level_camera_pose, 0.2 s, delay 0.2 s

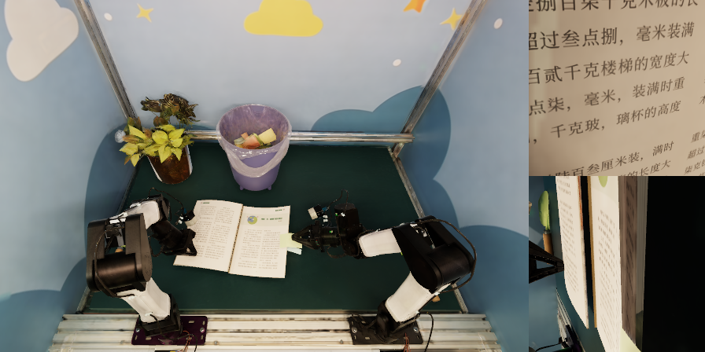R 134 813 412, -91 38 15, 38 92 -3, 1. L -205 844 367, 49 87 -8, 86 -50 -9, 0. Camera 872, 3 77 64, 100 -4 0
R534703353409538515538592497001 L449711342549587492586450491000

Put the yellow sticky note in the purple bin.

R537688354409537518538593500000 L450713342549587493586450489000
